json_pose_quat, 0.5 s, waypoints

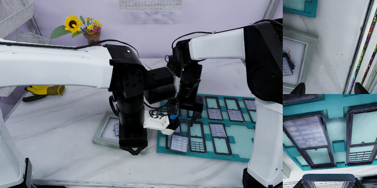R 237 -143 76, -35 7 -93, -23 -97 1, 53. L 124 9 125, -2 -1 -100, -99 -11 2, 60. Camera -148 -32 558, 73 5 -68, 5 -100 -2
{"right": {"position": [0.237, -0.143, 0.076], "rotation": [0.015, -0.976, 0.114, 0.183], "gripper": 0.053}, "left": {"position": [0.124, 0.009, 0.125], "rotation": [0.011, 0.744, -0.668, -0.001], "gripper": 0.060}}

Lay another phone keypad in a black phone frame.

{"right": {"position": [0.247, -0.286, 0.071], "rotation": [0.011, -0.982, 0.070, 0.177], "gripper": 0.040}, "left": {"position": [0.158, 0.030, 0.106], "rotation": [0.008, 0.881, -0.473, -0.008]}}
